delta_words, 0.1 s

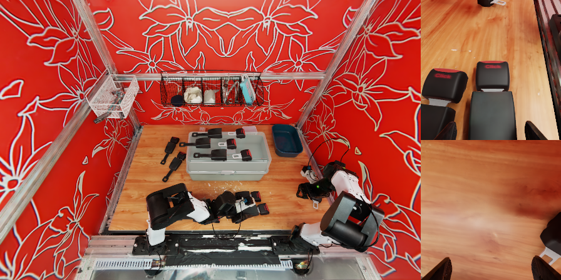R 464 809 333, -16 98 12, 98 15 12, 73. L 179 840 272, 87 48 16, 17 1 -99, 65. Camera 887, 0 76 65, 100 0 0

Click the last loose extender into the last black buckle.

R right 42 down 7 away 8 tipnear 4 cw 14 tipright 4 open 1 L left 15 near 5 tipnear 1 tipleft 3 open 1
